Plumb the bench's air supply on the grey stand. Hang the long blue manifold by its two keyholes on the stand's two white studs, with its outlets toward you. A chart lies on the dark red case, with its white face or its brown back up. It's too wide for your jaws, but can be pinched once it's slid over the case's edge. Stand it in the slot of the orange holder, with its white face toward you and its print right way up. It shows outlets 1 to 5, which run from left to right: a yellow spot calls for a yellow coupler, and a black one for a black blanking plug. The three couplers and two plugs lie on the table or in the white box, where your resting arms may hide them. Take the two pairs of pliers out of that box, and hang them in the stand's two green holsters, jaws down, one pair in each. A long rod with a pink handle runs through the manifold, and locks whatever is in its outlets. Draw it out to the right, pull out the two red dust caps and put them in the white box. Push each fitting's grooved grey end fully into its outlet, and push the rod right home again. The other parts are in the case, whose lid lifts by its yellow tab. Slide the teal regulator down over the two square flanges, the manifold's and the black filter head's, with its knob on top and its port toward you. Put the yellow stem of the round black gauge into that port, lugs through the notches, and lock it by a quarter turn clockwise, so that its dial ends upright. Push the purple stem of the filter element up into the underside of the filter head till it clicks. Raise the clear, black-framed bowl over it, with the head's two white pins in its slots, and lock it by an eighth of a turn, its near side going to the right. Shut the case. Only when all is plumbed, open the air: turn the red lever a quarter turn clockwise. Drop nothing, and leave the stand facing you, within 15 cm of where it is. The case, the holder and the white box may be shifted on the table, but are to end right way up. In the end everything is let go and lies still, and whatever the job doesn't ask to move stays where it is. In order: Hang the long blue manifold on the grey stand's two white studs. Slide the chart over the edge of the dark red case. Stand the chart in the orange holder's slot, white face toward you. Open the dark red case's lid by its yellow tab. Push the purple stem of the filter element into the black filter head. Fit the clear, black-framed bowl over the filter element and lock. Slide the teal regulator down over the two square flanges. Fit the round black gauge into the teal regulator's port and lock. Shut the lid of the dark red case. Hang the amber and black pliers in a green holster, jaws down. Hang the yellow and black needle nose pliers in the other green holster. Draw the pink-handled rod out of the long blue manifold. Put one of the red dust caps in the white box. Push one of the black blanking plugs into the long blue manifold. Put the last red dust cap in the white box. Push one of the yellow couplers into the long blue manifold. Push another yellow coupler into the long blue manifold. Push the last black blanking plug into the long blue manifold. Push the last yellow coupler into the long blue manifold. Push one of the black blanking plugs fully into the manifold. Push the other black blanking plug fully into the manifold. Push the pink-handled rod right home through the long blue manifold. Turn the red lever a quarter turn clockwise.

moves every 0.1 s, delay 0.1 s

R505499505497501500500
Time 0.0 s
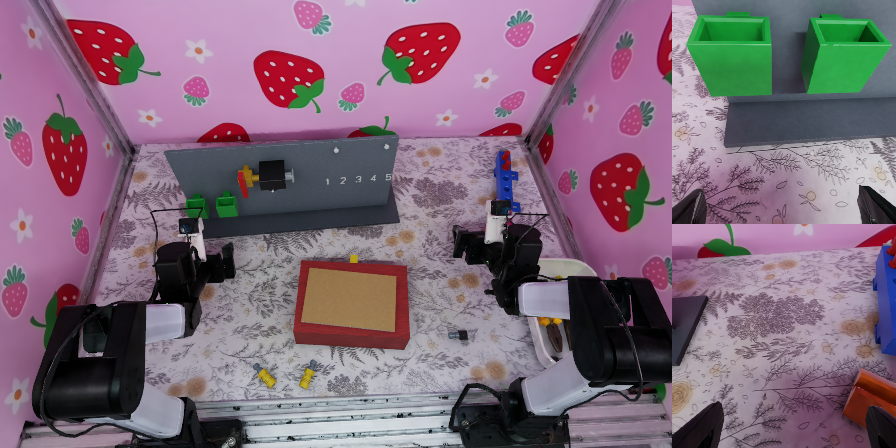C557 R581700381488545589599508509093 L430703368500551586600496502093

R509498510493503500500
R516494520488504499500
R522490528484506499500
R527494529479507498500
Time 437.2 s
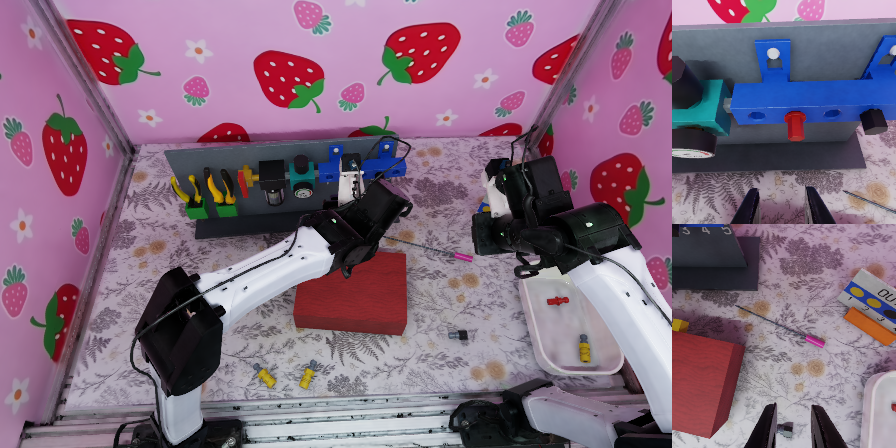C557 R563655352492582557599500513024 L502663375489554583599504511027

R473502521505505500500 L468500483491502497500
R463503523506503500500 L460502480489502498500
R473499520506503501500 L469500485491502498500
R473495521507504502500 L470499484491502498500
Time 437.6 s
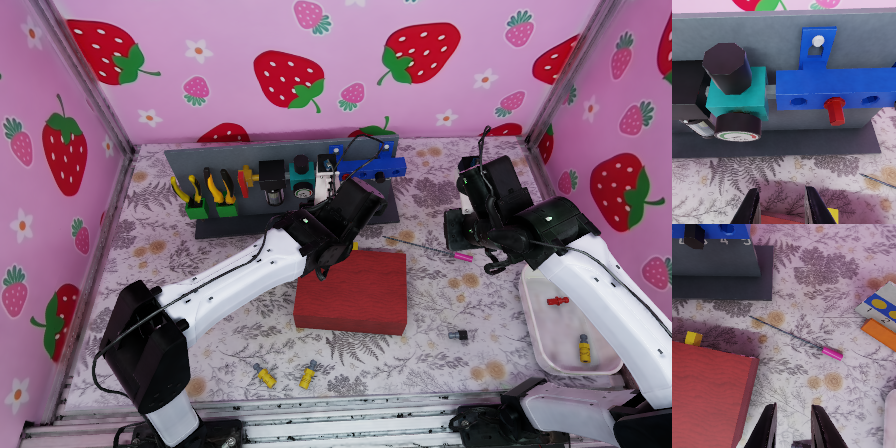C557 R553659356493581558599499513024 L492662370490560579599503511027

R470492523508504502500 L469502482490503498500
R461493526509503501500 L461505478488503499500
R470494521507503501500 L469503483491503499500
R471494521507503501506 L470501482491503499500
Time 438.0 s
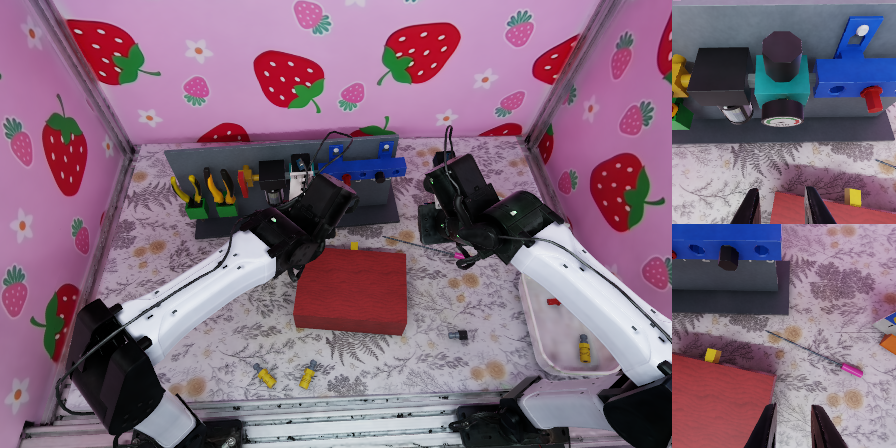C557 R543659360493578562599499513024 L482660366491566575599502511027

R469492523508504502506 L470504480490504499500
R460493525509502502500 L462506477488504500500
R469495520507502502500 L470504481490504500500
R470495520506503501500 L472502480490504499500
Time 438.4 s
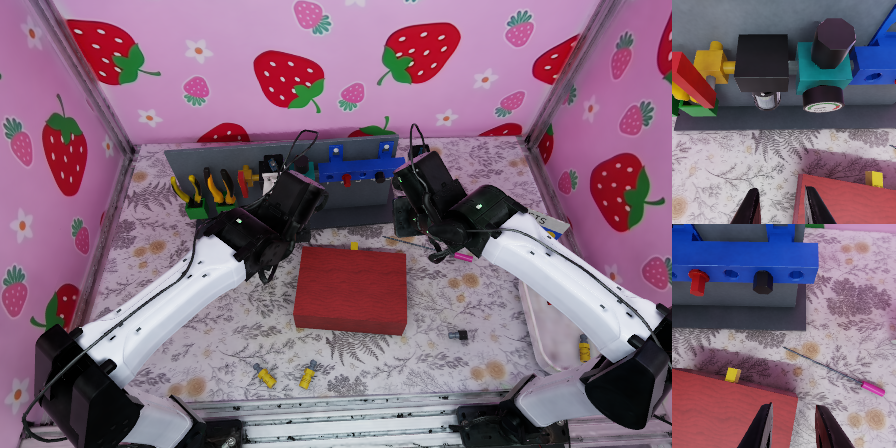C557 R533660365492575565599499513029 L472659361492571570599502510027

R468493522506503501500 L471505479489505499500
R459494525506502501500 L463506476488504499500
R469498518505502501500 L472505479490504499500
R470499518504503501500 L474504478491505499500
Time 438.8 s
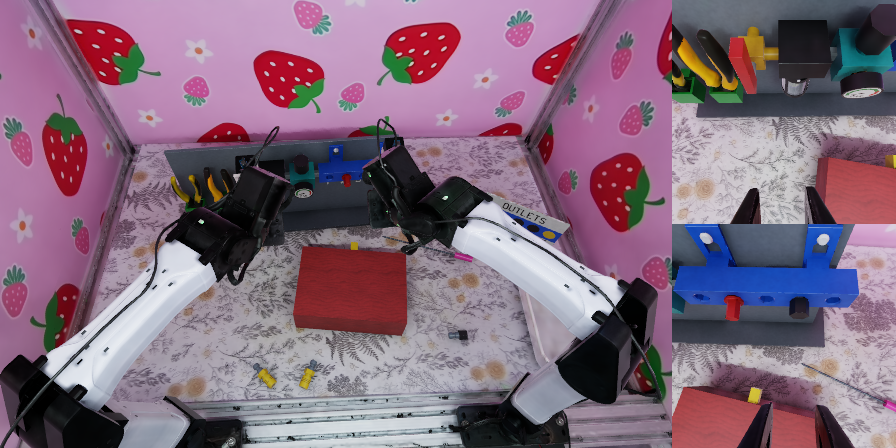C557 R522659370491573568599499513029 L461657357492576565599501510027

R468497519504503501500 L473505477490506499500
R460496523504503501500 L464506476488505499500
R471501516502502500500 L475505480491504499500
R483509515 L477504478491505499500
